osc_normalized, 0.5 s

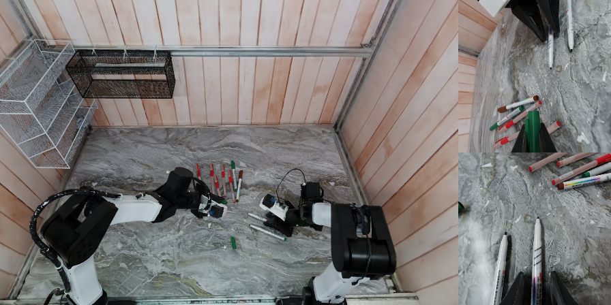R 277 -208 15, 27 67 -69, 92 -39 -2, 28. L 323 -41 73, 25 -82 -52, -69 22 -69, 13. Camera -129 -61 878, 64 -1 -77, -2 -100 0

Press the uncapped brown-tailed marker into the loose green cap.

[-0.001, 0.002, 0.020, -0.006, -0.006, 0.006, 1.00, 0.000, 0.000, 0.000, 0.000, 0.000, 0.000, 1.00]
